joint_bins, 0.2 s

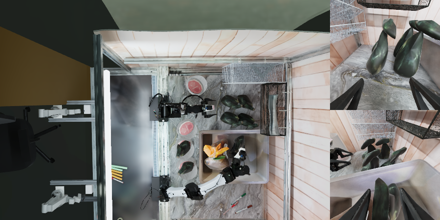R joints 24 134 123 -24 -44 -27, 520 46 202, 27 87 -41, 96 -29 1, 58. L joints 0 91 13 66 -3 -3, 372 310 105, 98 4 -20, 5 -100 4, 95. Camera 44 358 2020, -1 -3 -100, 100 -2 -1

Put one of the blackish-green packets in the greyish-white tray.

128 129 130 126 128 127 161 128 128 128 128 128 128 255
